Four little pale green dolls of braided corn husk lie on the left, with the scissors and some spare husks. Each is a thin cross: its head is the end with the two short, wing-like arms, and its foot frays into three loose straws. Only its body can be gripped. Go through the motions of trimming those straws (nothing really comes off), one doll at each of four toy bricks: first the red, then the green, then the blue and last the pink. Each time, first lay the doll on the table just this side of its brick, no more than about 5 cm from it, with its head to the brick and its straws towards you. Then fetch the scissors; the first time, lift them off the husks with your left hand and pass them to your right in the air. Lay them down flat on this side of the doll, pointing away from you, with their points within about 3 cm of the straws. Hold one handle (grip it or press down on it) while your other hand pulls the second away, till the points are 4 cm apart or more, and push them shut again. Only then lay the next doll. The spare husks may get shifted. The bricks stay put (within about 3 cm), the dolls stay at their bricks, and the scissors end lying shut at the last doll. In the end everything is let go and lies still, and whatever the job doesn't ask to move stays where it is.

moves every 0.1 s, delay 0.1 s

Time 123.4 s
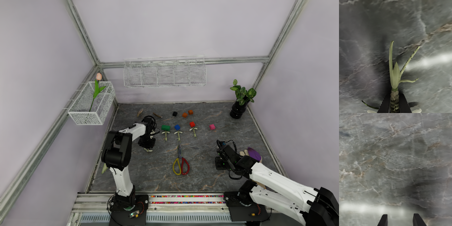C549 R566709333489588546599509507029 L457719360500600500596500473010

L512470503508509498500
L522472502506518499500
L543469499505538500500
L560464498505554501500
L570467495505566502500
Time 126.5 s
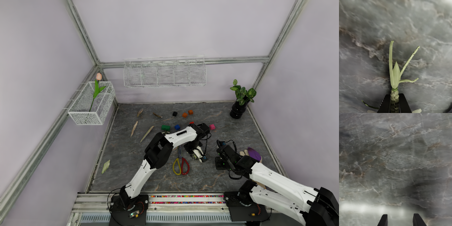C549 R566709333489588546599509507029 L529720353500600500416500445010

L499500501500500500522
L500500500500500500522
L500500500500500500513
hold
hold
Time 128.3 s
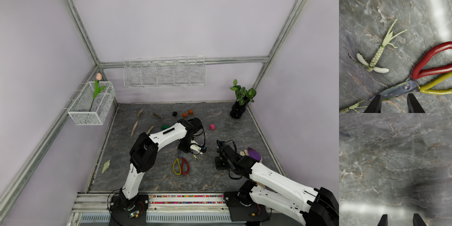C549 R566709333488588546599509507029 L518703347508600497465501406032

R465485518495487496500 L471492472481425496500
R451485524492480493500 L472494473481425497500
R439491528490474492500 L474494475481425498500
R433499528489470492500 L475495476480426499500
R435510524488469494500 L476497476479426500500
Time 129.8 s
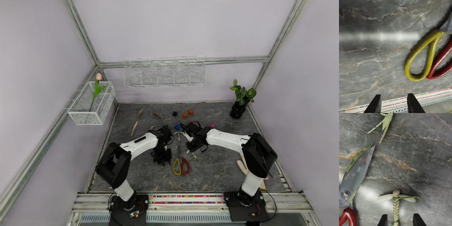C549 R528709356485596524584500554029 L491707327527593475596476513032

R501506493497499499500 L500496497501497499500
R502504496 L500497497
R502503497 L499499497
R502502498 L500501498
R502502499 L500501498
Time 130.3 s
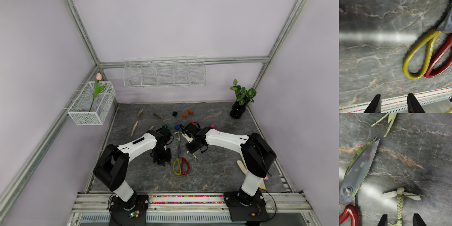C549 R527710355485597521583501556029 L490706326528593477596475516032

R502502499
R502502499
hold
hold
hold
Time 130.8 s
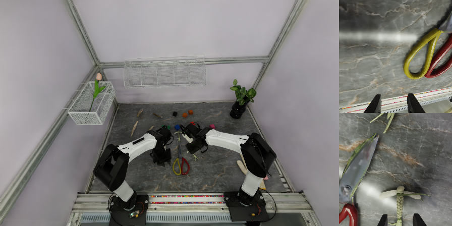C549 R528711354485597520583501556029 L490706326528593477596475516032

hold
R500506500499500499500
R501513499498501498500
R502519498496501497500
R502522498496501496500
R501518499497501497500
R500513500
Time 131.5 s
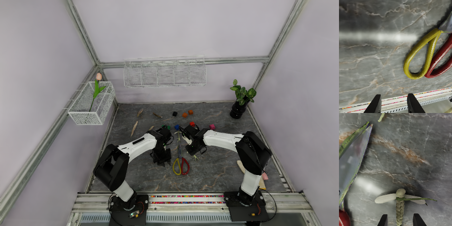C549 R529716353489598516583500556029 L490706326528593477596475516032

R499508501499501500500
R499506501
R499504502
R499503501
R499502501
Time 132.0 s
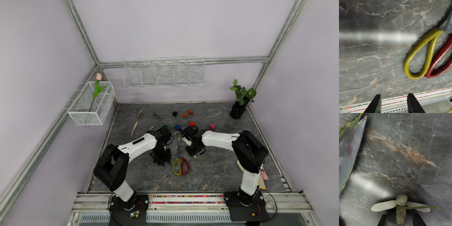C549 R529719353490598515583500556029 L490706326528593477596475516032

hold
hold
hold
hold
hold
hold
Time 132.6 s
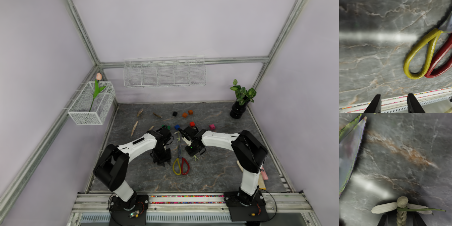C549 R528720353490598515583500555029 L490706326528593477596475516032

hold
R501501501500500499492
R501502501500500499492
R501501501500500499481
R500500501500500500485
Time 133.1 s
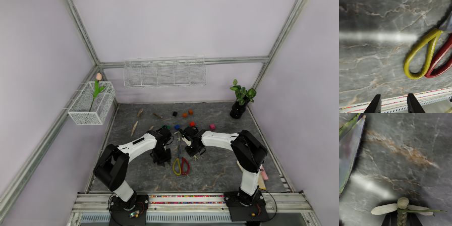C549 R528720353490598514583501555018 L490706326528593477596475516032

R501500501500500499493
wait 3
R499488502503500502500
R498476504505500504500
R498471504506500505500
R497467505507500506500
R506466511506503505500
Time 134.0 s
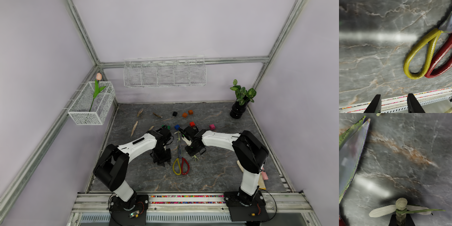C549 R528718353488598515583501555010 L490706326528593477596475516032

R515468516504505503500
R535466532503511502500
R550461545503516502500
R561465555504519502500
R565472556504519501500
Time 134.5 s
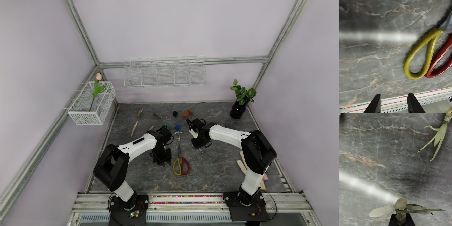C549 R540710364490598518591501541010 L490706326528593477596475516032

R564488553503517500500
R562503551501516500500
R549522540498512499500
R537529532497509499500
R517522520499503500500
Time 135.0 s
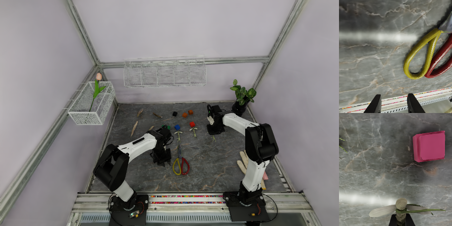C549 R568712384498598519599500513010 L490706326528593477596475516032

R504513514501500501500
R498504510503498501500
R497501509502498501500
R497501507
R498501506
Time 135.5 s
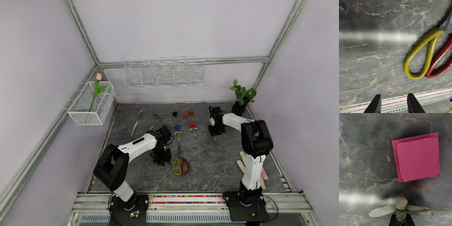C549 R571719386499599516599499510010 L490706326528593477596475516032

R497498506502498501500
R497496506502498501500
R497496505502498501500
R498495505502498501500
R498495505502498501500
R497495505502498501500
R497495505502499501500
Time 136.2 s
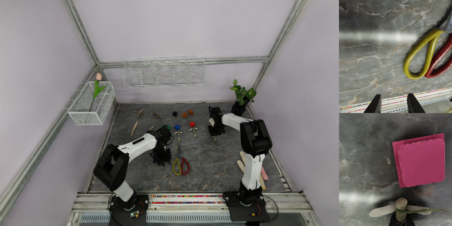C549 R571720386499599515599499511010 L490706326528593477596475516032

R498496504
R499497502
R499498501
hold
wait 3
R500499500501500501521
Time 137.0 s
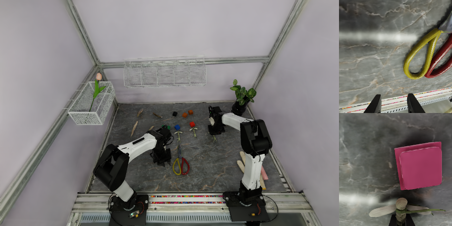C549 R571720387499599516599499512010 L490706326528593477596475516032

R500499500501500501521
R500499500500500500514
hold
R501499498
R501499499
R501482500504500501500
R500465502508500502500
R500458504509500502500
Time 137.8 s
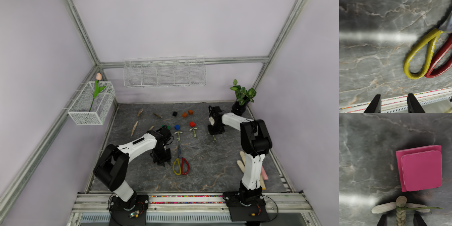C549 R570718388498598518599500512030 L490706326528593477596475516032

R499460502509500502500
R493474491505500501500
R486483481504501500500
R471484460505502501500
R457482444506503502500
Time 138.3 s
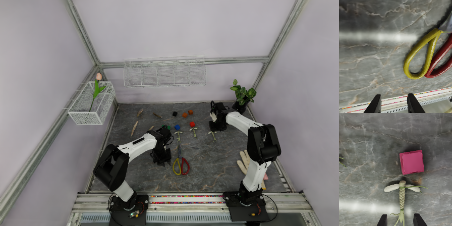C549 R568706386495596528599501513030 L490706326528593477596475516032

R448482437509505503500
R447484439511508504500
R449493439512511505500
R452499440511513506500
R453506441511513507500
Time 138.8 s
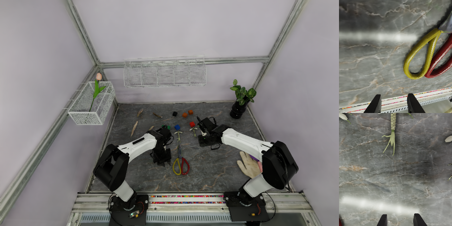C549 R544700358490593535598504518030 L490706326528593477596475516032

R452508444511514509500
R457516451511514510500
R462522458510514510500
R476525476508514508500
R487526490506513504500
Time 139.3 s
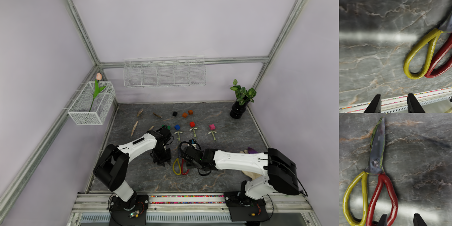C549 R523705332483588543598511516030 L490706326528593477596475516032

R497517502505511503500
R501508506505509502500
R503504505504506501500
R504504504504504500500
R504505503503503499500
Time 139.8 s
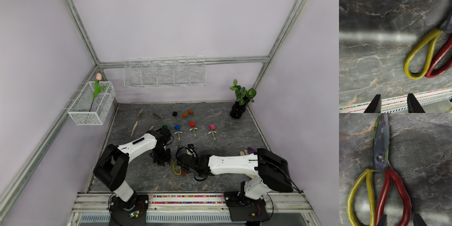C549 R520709330483587547598515508030 L490706326528593477596475516032

R505505503503503498500
R504504502503502498500
R503504501
R502503500
hold
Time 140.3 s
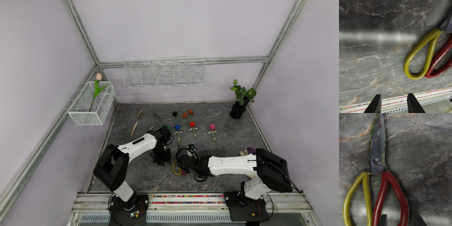C549 R521710331485586550599514506030 L490706326528593477596475516032

hold
hold
hold
R500506499499500499500
R500512498498500498500
R501517498497500497500
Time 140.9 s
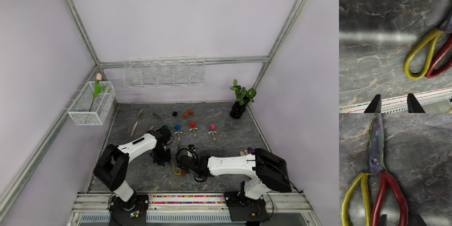C549 R521711331486585550599513506030 L490706326528593477596475516032

R501519498497500497500
R501516498497500498500
R500513498497500498500
R499508498
R499506498
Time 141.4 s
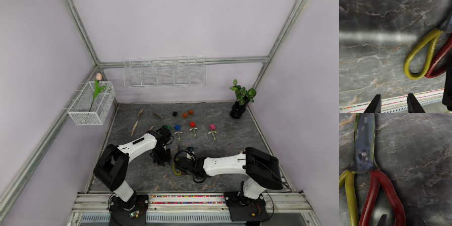C549 R522718331490587548600508506030 L490706326528593477596475516032

R498503498
R498502498
R499502498
R500502498
R500502498
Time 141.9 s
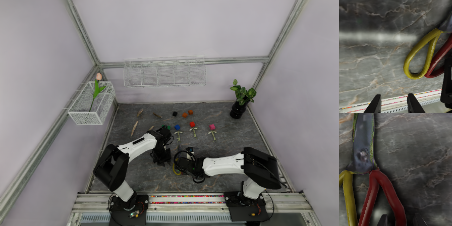C549 R521718331490587548600508506030 L490706326528593477596475516032

R500502498
R500502498
hold
hold
hold
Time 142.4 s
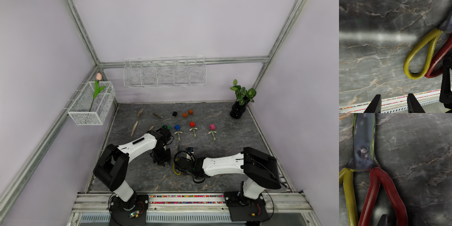C549 R521719330490588547599509506030 L490706326528593477596475516032

hold
hold
R501500501500500500469
R501500501500500500469
R500500500500500500488
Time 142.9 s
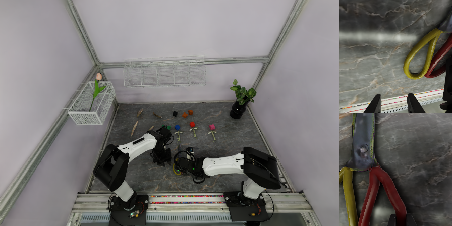C549 R521719330490588547599509506012 L490706326528593477596475516032

R500500500500500500488
R500500500500500500488
R499489501501500505490
R498478501502499511490
R508474501501500514490 L510498500
R515470503501501517490 L520496501499501500500
R532470506502502513490 L543493501498502500500
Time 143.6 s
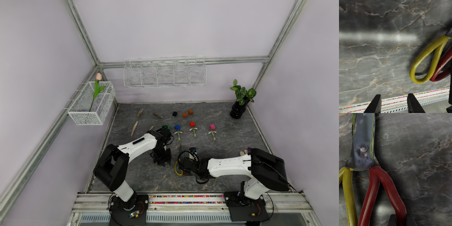C549 R525717329485588546599514505012 L492706326528593477596475515032

R548472506503502509490 L559493501496501502500
R562478505503501505490 L571497499495501503500
R570485503503501502490 L575500498494499504500
R574495501502500499490 L575504498494498505500
R574501499502499497490 L574507498493498506500
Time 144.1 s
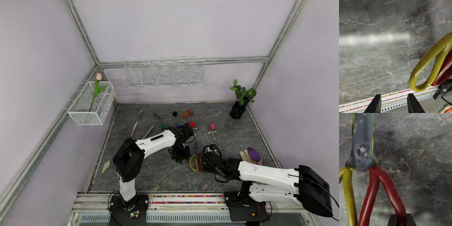C549 R550709331480585549597525497012 L520701328528593476596473507032

R569509498501497493490 L571513498493498507500
R562515496500495490490 L569518498494499508500
R539516496498492487490 L556525496494499508500
R521515496498489487490 L544530494494499509500
R502508499499488491490 L521530493494497509500
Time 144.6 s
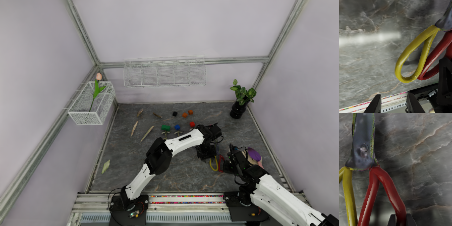C549 R578715330493587549598515488012 L553703329527593474596473503032

R499504504501492496490 L508527494494497509500
R497500507503496499490 L497521495495497508500
R496497510505497501490 L497515497496498505500
R496497508504498501490 L495514497497498505500
R496496507504498501490 L496513498497498504500
